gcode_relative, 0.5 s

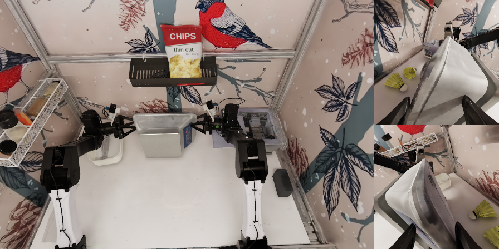R 531 -130 183, 13 99 -4, 94 -14 -32, 48. L 522 158 191, 20 -98 -4, -94 -20 29, 65. Camera -125 -85 900, 67 -1 -74, -3 -100 -1

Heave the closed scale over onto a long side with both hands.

T1 G91 G1 X13.1 Y-24.1 Z-10.6 A-0.6 B1.7 C-4.9 S47.3
T2 G91 G1 X12.3 Y23.6 Z-11.9 A0.2 B2.1 C4.9 S64.7
